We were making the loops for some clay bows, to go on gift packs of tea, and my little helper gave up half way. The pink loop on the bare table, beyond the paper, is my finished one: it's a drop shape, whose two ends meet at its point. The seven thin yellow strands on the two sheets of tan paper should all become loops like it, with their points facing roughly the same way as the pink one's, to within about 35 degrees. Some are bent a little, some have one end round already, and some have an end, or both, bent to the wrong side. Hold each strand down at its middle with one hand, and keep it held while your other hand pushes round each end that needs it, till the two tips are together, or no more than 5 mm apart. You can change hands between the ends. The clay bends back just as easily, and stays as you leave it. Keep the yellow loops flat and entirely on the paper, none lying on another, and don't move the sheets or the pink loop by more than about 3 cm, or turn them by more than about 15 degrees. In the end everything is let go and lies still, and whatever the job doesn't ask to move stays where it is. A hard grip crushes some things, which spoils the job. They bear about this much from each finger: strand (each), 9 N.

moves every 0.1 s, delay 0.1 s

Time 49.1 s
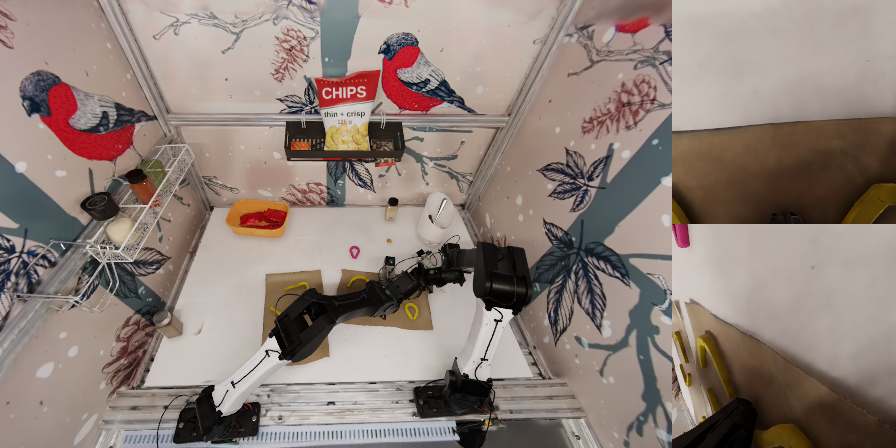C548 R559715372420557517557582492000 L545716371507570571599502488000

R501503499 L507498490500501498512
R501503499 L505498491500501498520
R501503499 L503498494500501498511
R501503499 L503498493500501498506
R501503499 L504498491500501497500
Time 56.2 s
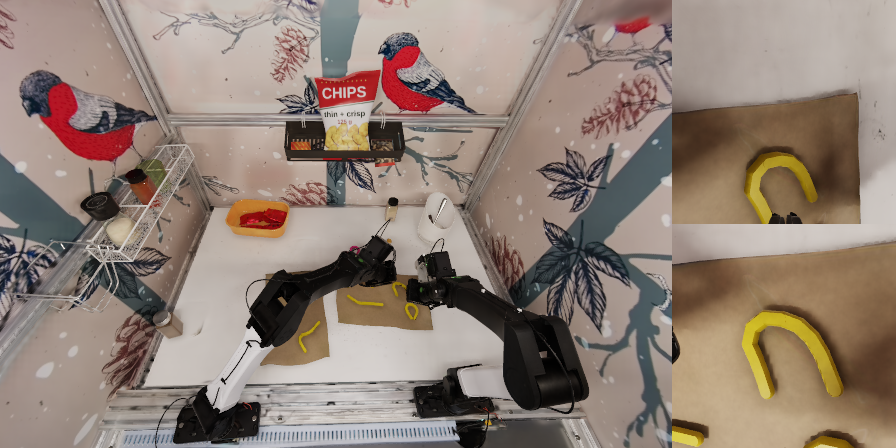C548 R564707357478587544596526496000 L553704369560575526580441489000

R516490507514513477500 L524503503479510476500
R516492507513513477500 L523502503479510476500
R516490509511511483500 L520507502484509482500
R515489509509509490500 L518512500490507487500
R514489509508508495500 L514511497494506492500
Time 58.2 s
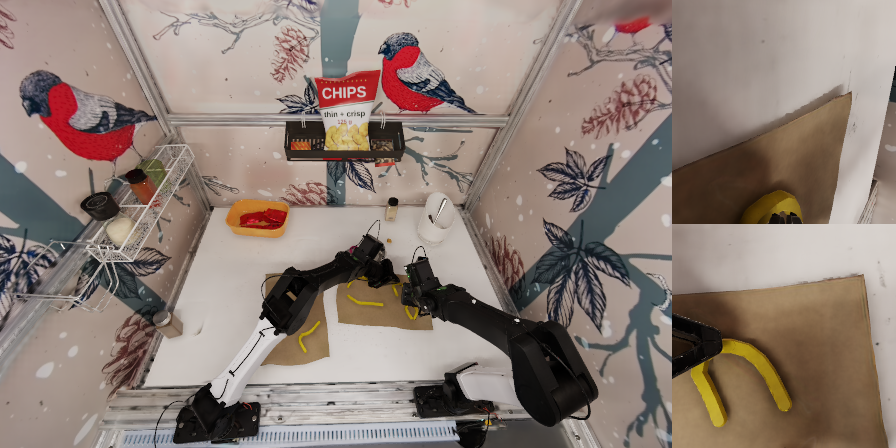C548 R569706359510581557599499485000 L561713370579561501561421501000

L503492501
L503492502
L502493502
L501494502
L500496502
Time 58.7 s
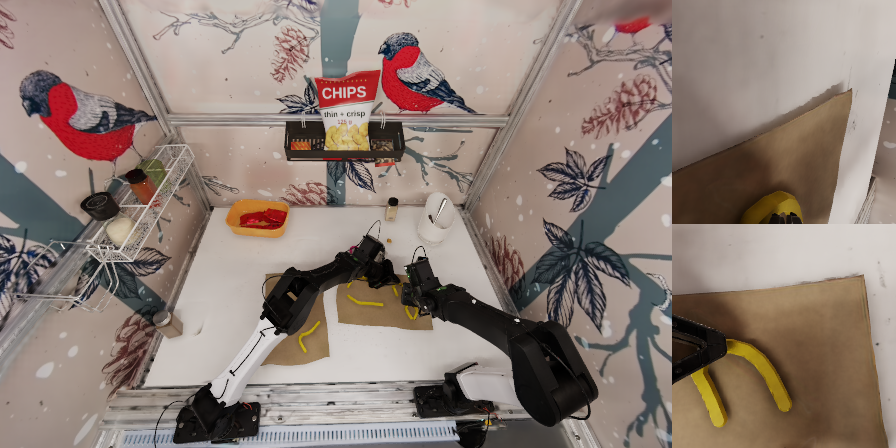C548 R569706359510581557599499485000 L561712370580560500560420501000

L500498501
L500497501
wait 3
R498496501501498501500 L500496502501500500500
R497492502503496501500 L501492503501501499500
R497492502503494501500 L499494503
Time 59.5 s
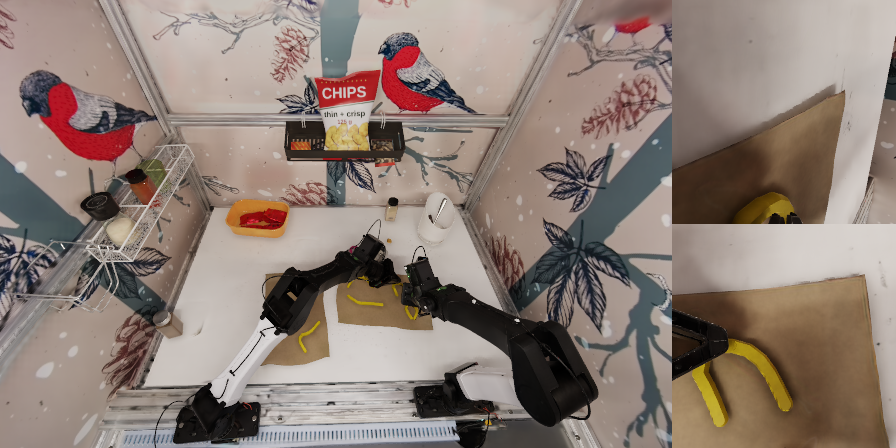C548 R569706359509582557599499486000 L562711371580560501560420500000

R497493502503493500500 L496499501
R498499500501494500500 L493507498
R498504499499496499500 L492510497498501502500
R499507498498497499500 L492511497498501503500
R500506498 L494508498
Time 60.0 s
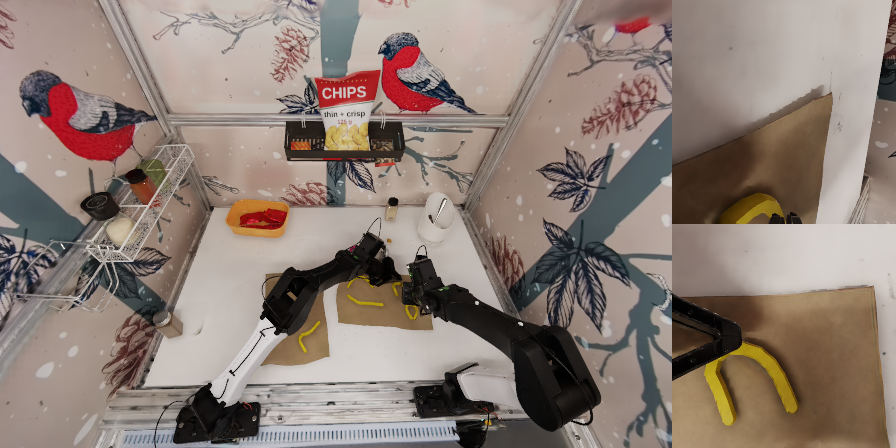C548 R568704359506581559600500491000 L562710371581559501559419499000

R500506498 L494508498
R500504498 L494507498
R500504498 L494507498
R500504498 L494507499
R500504498 L494506499
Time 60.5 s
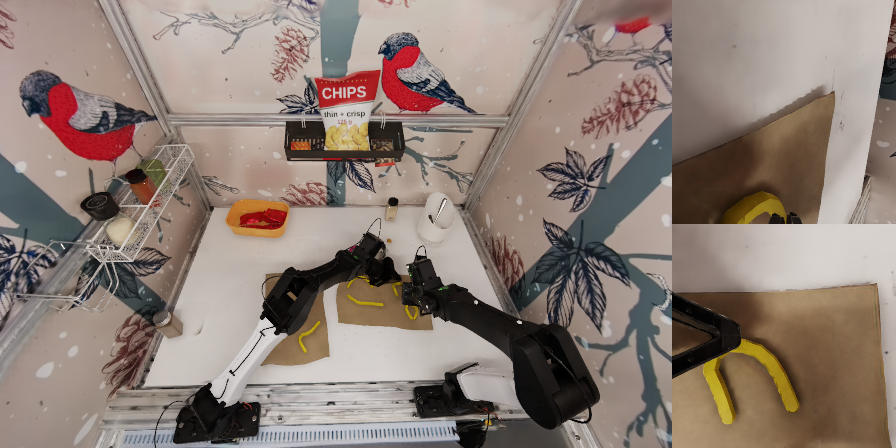C548 R568705359506581558600499492000 L562710371581559501559419499000

R500504498 L495506499
R500504497 L496505498
R501504497 L498505498
R501503497 L499503498
R500502498
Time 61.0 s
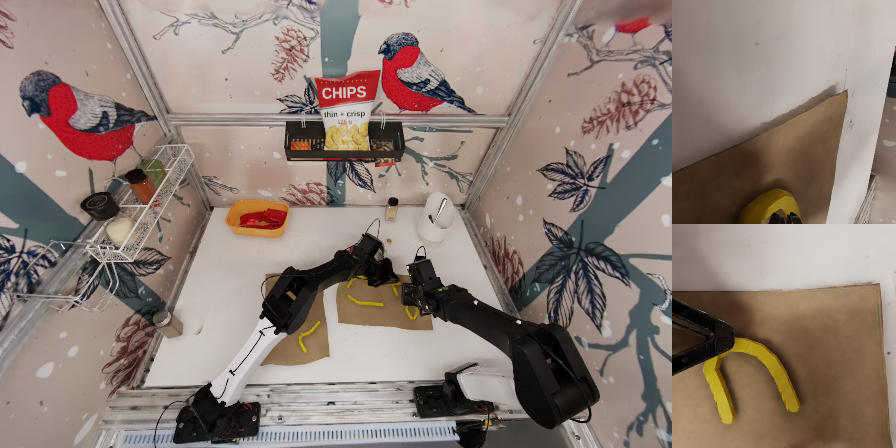C548 R568705359505581558600499493000 L560712371580560500560420500000

hold
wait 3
R501499508501502500500 L500502500
R503498516502503501500 L500504500
R507502526503505501500 L500506500
R509501535504507501500 L500506501
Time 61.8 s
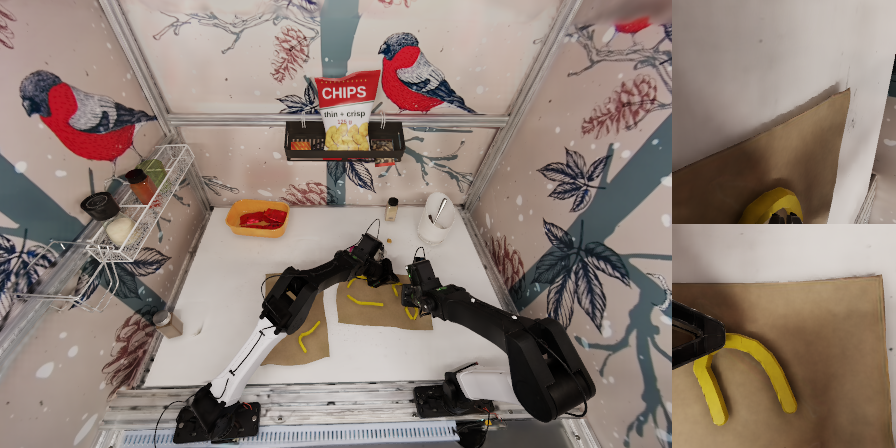C548 R569708359507583556600498491000 L560712371579561499561421500000

R505496532505505502500 L501505501
R503493529506503502500 L501507501
R503492526506503502500 L501509501
R503499521504502501500 L501508501
R501503516 L501507502
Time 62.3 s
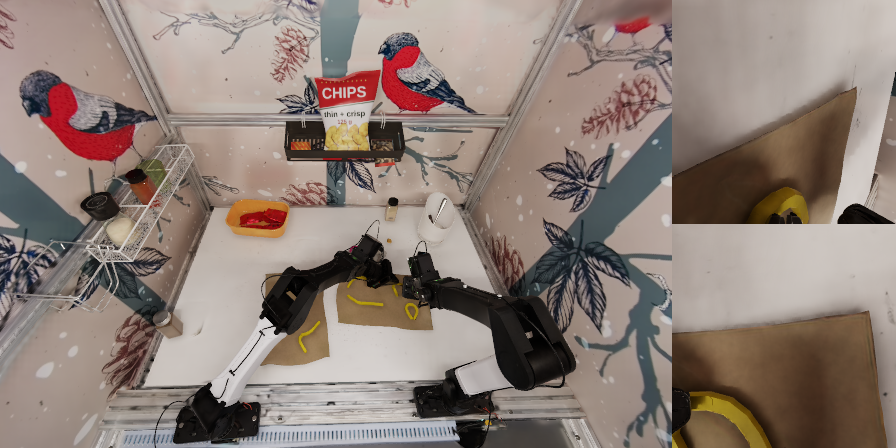C548 R572711367510582556599498485000 L560713370579561499561421500000

R500504511502500500500 L502506502
R500502509 L502506502
R500500507 L501506502
R501498505 L501506502
R501498504 L501506501
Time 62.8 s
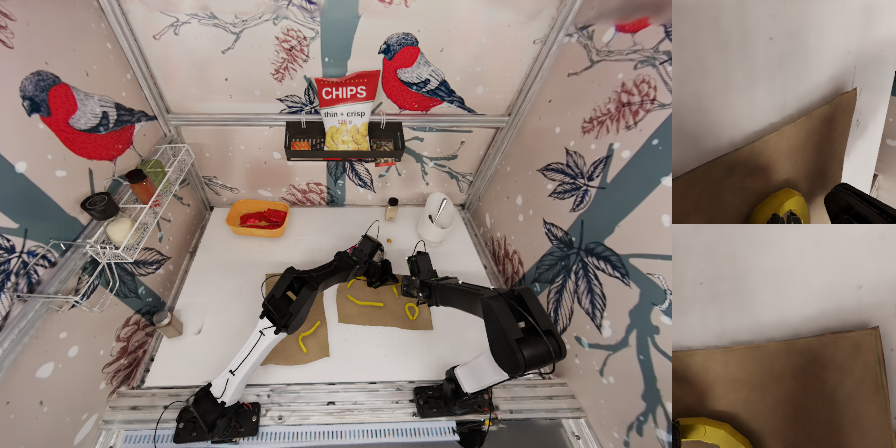C548 R573714369510582556599498484000 L560713370580561499561420500000

R501498503 L501505501
R501498503 L500503501
R500499502 L500502500
R500502502 L500502500
R500505502 L499502500
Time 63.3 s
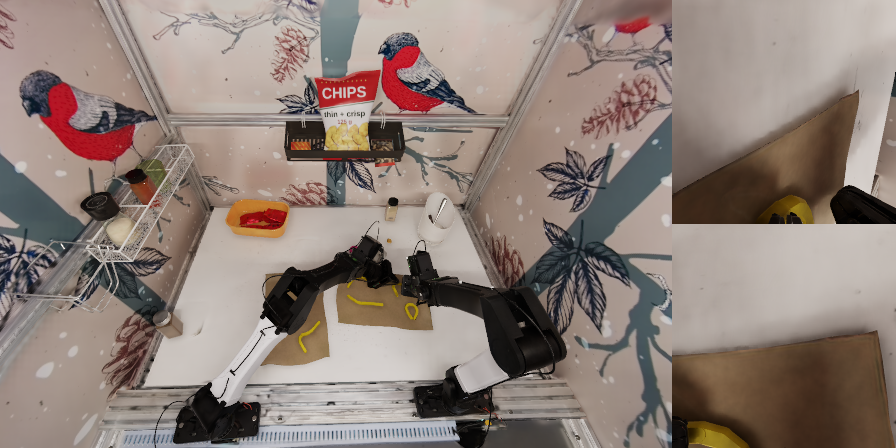C548 R573713370510582557599498484000 L561714371580560500560420499000

R500507501 L499502500
R500508500
R500509500 L499502500
R500506500 L499502500
R500504500
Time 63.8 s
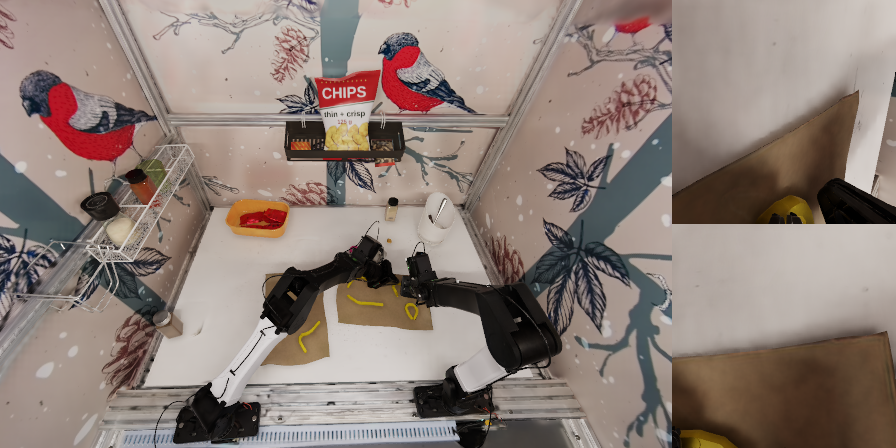C548 R573716370510582557599498484000 L561714371580560500560420499000

hold
hold
R501502499
R501502498
R501502498
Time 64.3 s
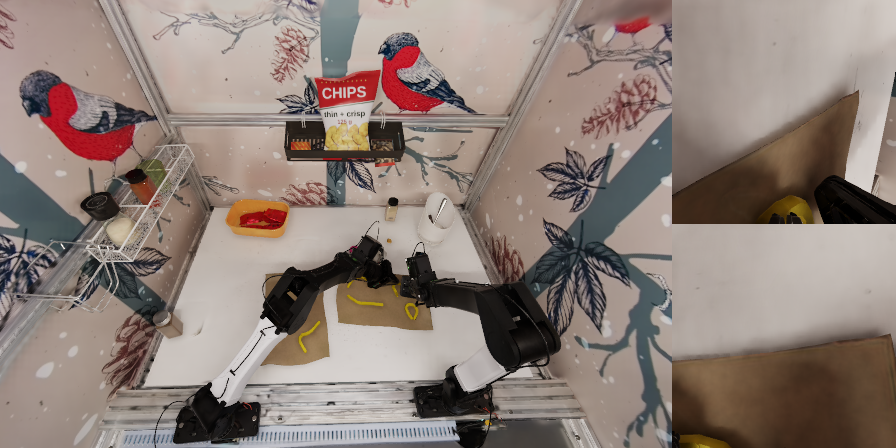C548 R573716371510581558599499484000 L561714371580560500560420499000

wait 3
L500504500
L500506500
L500506500
L500505500
L499505500
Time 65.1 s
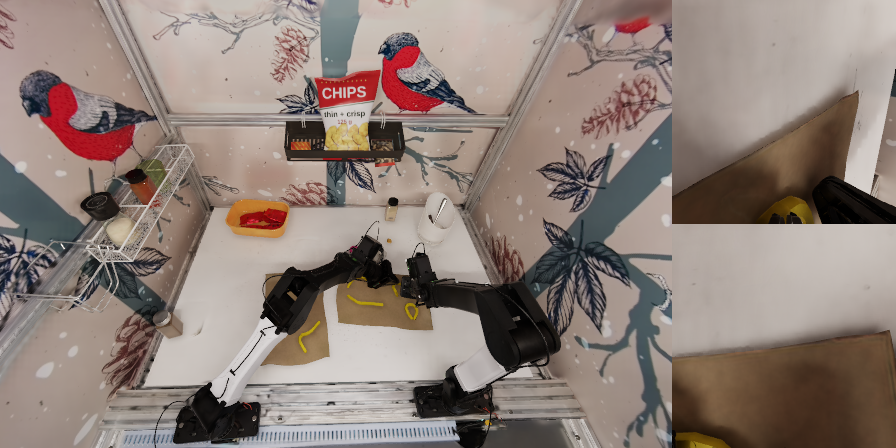C548 R573716370510581557599499484000 L561714371580560499560420499000

L499505500
L499505500
L499505500
L499505499
L499505499
R497500495 L499505499
R494500489 L499505499
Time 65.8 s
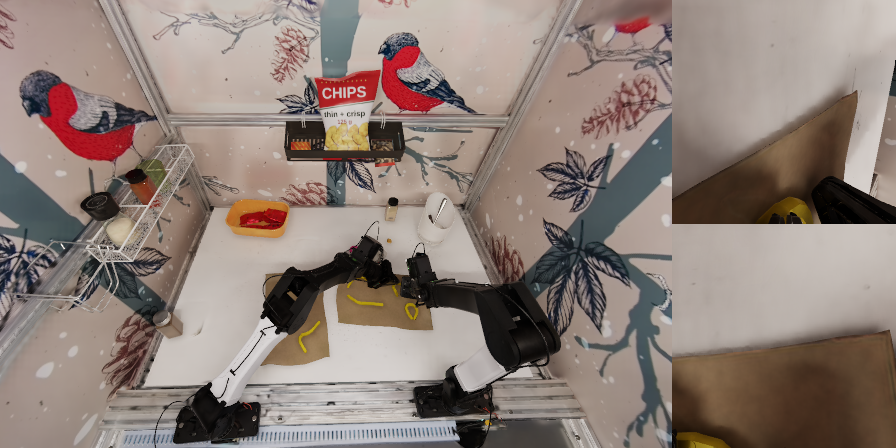C548 R573717370510581557599499484000 L561714371581559499559419499000

R495499490 L499506499
R496498493 L499505499
R498498495 L499505499
R498498496 L499505499
R498498496 L499505499
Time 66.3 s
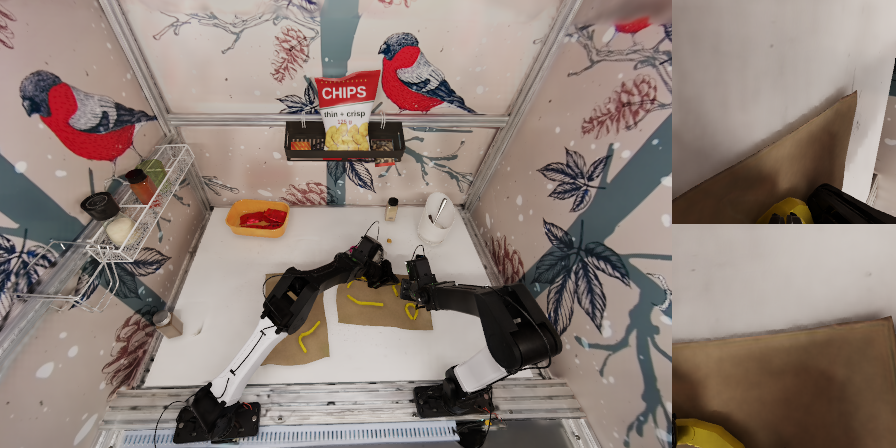C548 R572717369510581557599498484000 L561714371581559499559419498000

R498498496 L499505499
R498498496 L499505499
R499498497 L499505499
R496498497 L499505499
R493498496 L499505499
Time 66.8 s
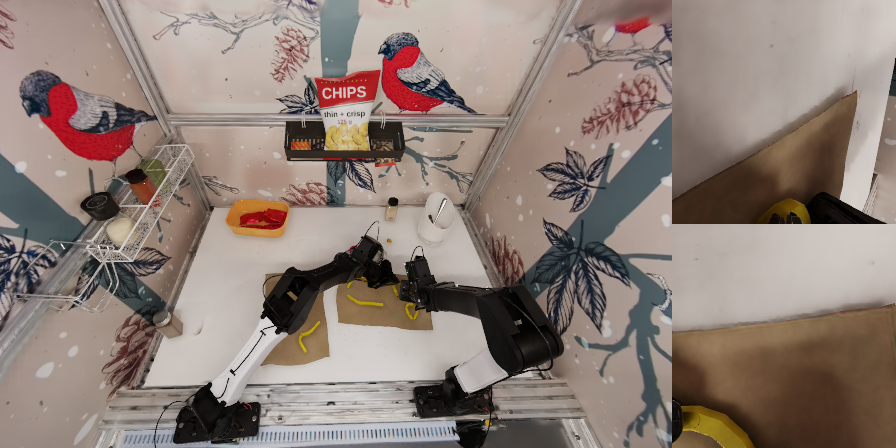C548 R572717367510582557599499484000 L561714371581559499559419498000

R490498496 L499505499
R490498497 L499505499
R495498497 L499505499
R499498497 L499505499
R501498495 L499505499
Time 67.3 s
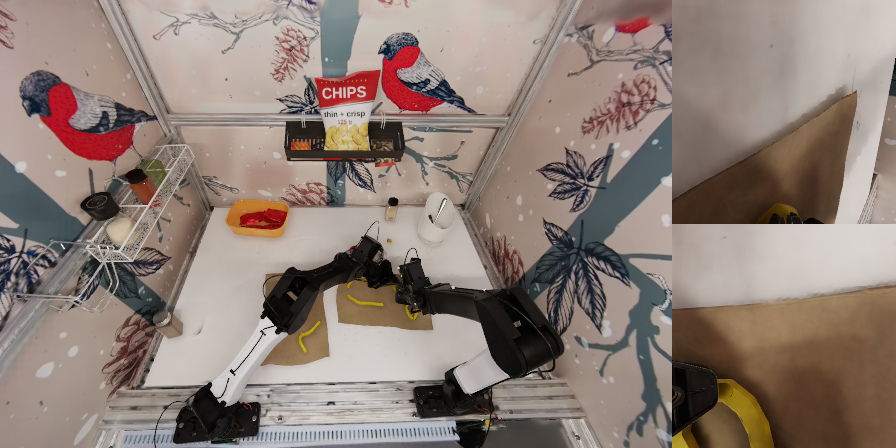C548 R568717365510582556599498485000 L561714371581559499559419498000

R501498494 L499505499
R500498493 L499505499
R501498494 L499505499
R501498498 L499505499
R501498501 L499505499
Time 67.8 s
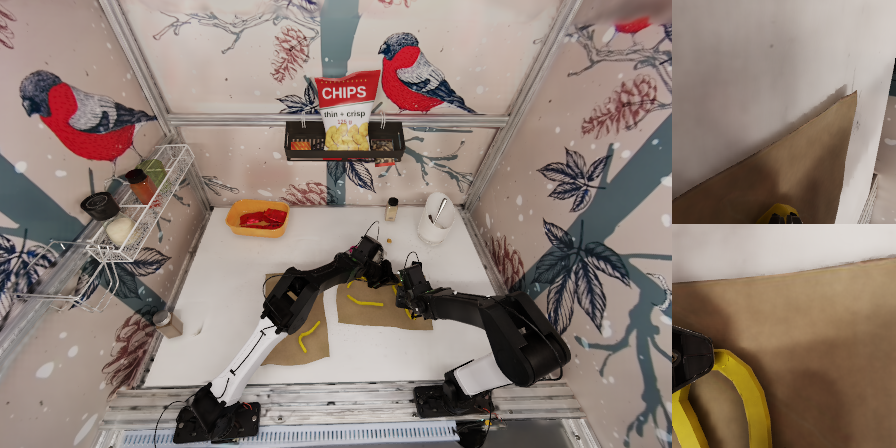C548 R568717361510582556599499484000 L561714371581559499559419498000

R501498503501501500537 L499505499
R501498503501500500537 L499505499
R501498503501500500523 L499505499
R500498503 L499505499
R500498503 L499505499
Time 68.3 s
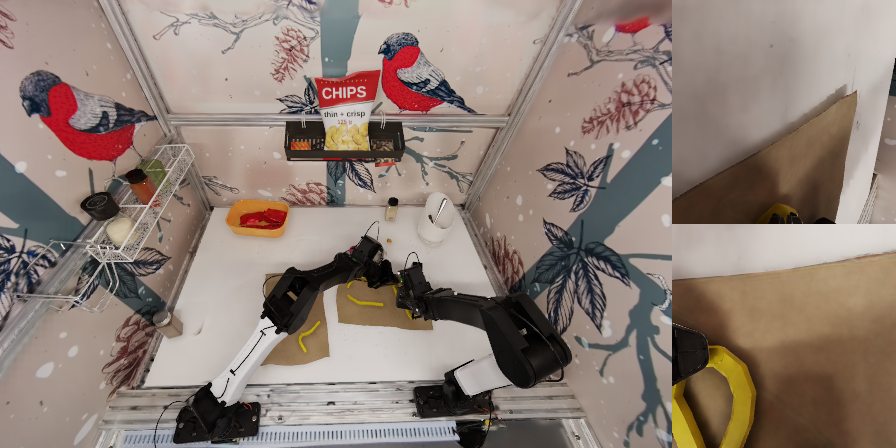C548 R568717361511582556599498484036 L561714371581559499559419498000

R500498503 L499505499
R500499503 L499505499
R499499503 L499505499
R499499502 L499505499
R498498502 L499505499
R499498502 L499505499
R499499502 L499505499
R499499502 L499505499
R499499502 L499505499
L499505499
L499505499
L499505499
R499500500500500500506 L499505499
R499500500500500500506 L499505499
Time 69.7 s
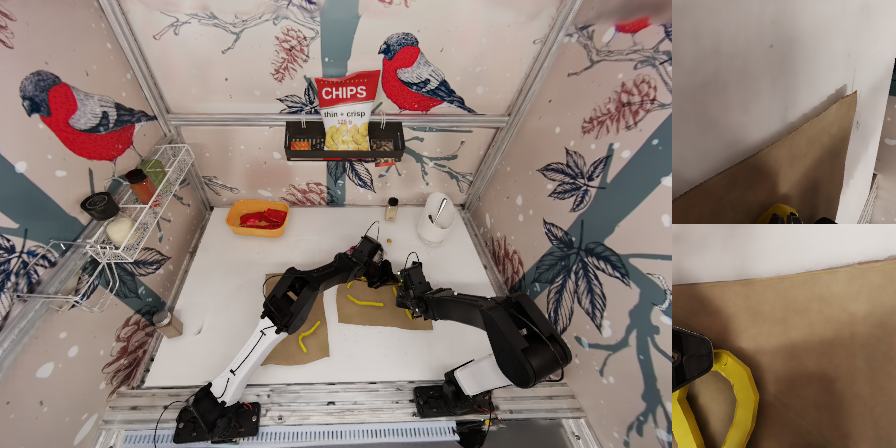C548 R568717362510582557599499484037 L561714371581559499559419498000

L499505499
L499505499
L499505499
L499505499
L499505499
L499505499
L499505499
L499505499
L499505499
L499505499
L499505499
L499505499
R500498500500500500460 L500490499
R500497501500500500460 L501475499
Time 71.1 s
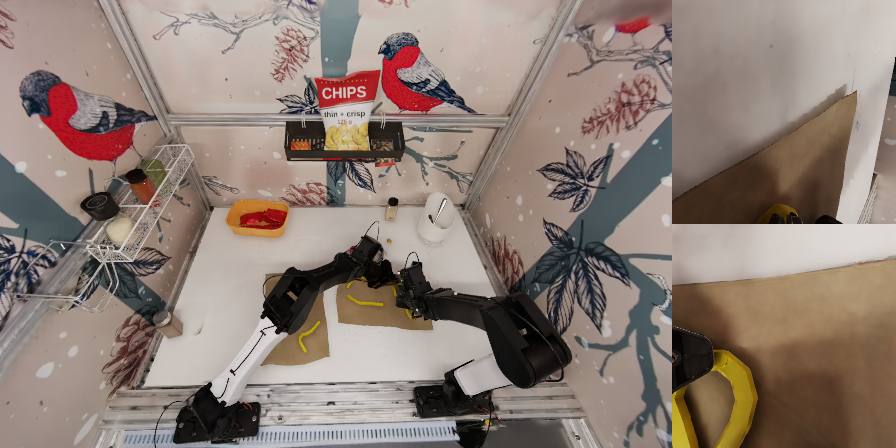C548 R568717362510582557599499484030 L561714371581559499559419498000

R500496501500500500481 L502465499
R501479500 L502453499
R501462498 L504441499
R501451497 L505443500503501496500
R501453494 L506447500504502494500
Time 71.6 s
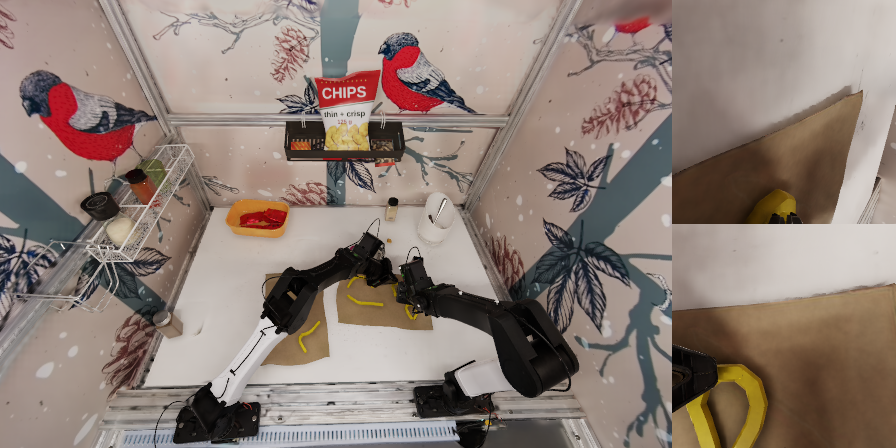C548 R567708364509580560599500484000 L559712371577564498564423503000

R504478487494500498500 L506452500504502494500
R506498484492500497500 L508451501505502493500
R506508485492500497500 L509450502506502492500
R504507489495500498500 L510450503507502491500
R495502494497499499500 L500447504507502491500
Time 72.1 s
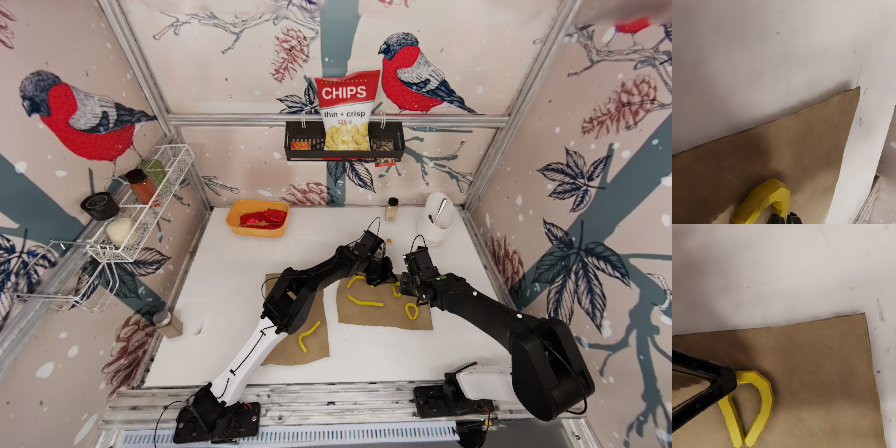C548 R567699364510580559599500484000 L559711370576565497565425505000

R487499498498498499500 L491443506508502490500
R474498502498496499500 L477457507507502492500
R467499507499496499500 L464479510505502495500
R472501506499497499500 L466498510503502497500
R474502505499498499500 L464507509502502498500
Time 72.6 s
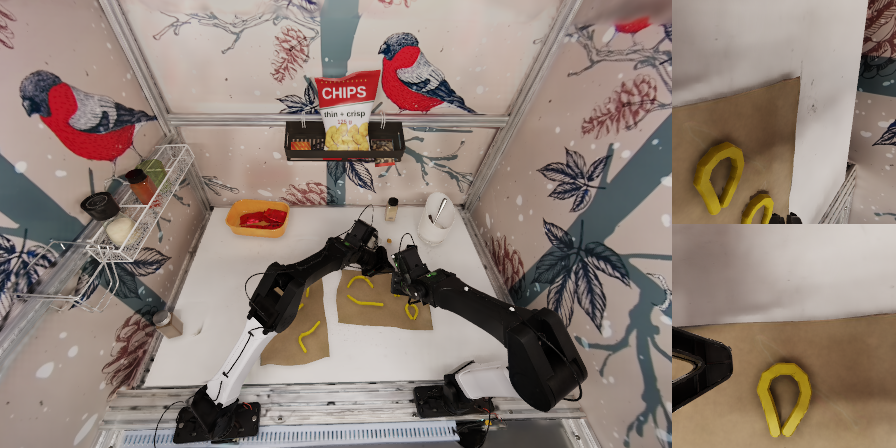C548 R559698364506581558600500490000 L552697373580561501561420500000

R472501506500498499500 L465505505503503498500
R474501506 L471497502504504497500
R472501507500497498500 L469491506505504496500
R472501508500497498500 L467490507506504495500
R475501507 L470494505505504496500
